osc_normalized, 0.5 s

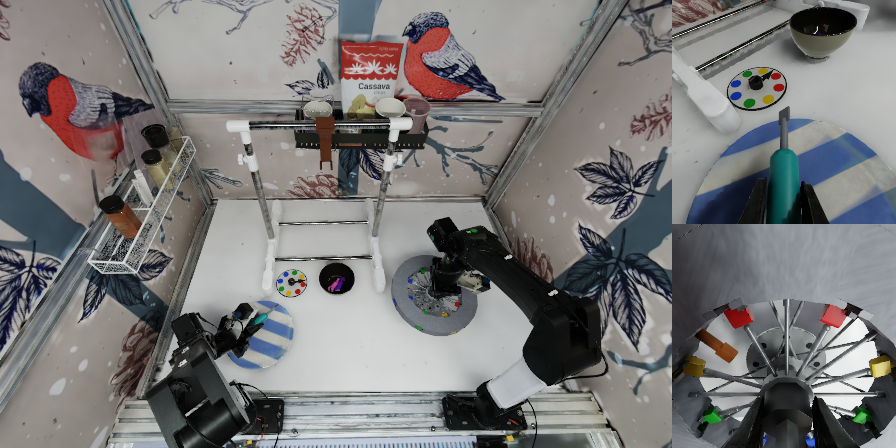R 288 -217 131, 2 1 -100, -99 15 -1, 32. L 223 298 59, 64 -59 -50, -70 -71 -6, 21. Camera -93 87 894, 63 -2 -77, -1 -100 1

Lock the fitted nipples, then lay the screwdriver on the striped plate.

[0.000, 0.000, 0.000, 0.000, 0.000, 0.000, 1.00, -0.061, 0.117, -0.136, -0.033, 0.062, 0.042, 1.00]
